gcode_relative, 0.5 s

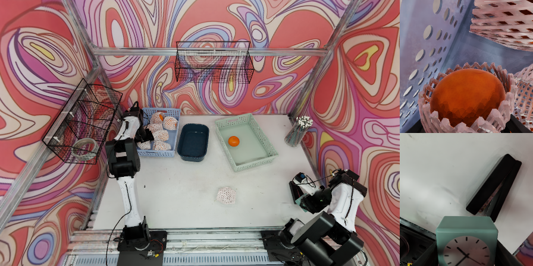R 128 -404 91, 17 8 -98, 50 -87 1, 58. L 474 380 55, 11 8 -99, 41 -91 -3, 71. Camera -130 63 885, 63 0 -77, -1 -100 0

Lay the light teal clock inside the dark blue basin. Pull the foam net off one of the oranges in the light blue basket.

T1 G91 G1 X41.7 Y64.5 Z10.0 A1.3 B-1.9 C1.8 S50.7
T2 G91 G1 X-4.1 Y-19.1 Z43.0 A-0.3 B-1.0 C-2.1 S64.6
